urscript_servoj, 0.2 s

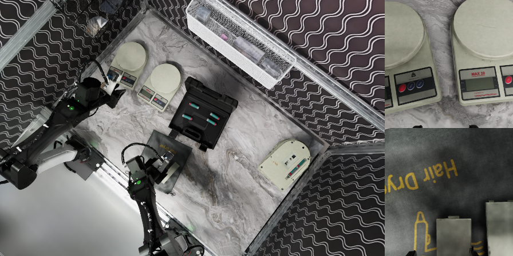R joints 67 101 61 -39 26 69, 198 -16 43, 46 0 -89, -6 -100 -3, 38. L joints 4 67 45 -23 3 3, 336 321 152, 70 1 -71, 1 -100 0, 35. Camera 309 -103 1096, 10 8 -99, 64 -77 0
servoj([1.1722, 1.7654, 1.0646, -0.6785, 0.4460, 1.2035]) # right
rq_move(150) # right
servoj([0.0670, 1.1741, 0.7789, -0.3951, 0.0570, 0.0473]) # left
rq_move(160) # left

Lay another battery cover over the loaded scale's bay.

servoj([1.1701, 1.7945, 1.0451, -0.6625, 0.4297, 1.1848]) # right
rq_move(149) # right
rq_move(159) # left
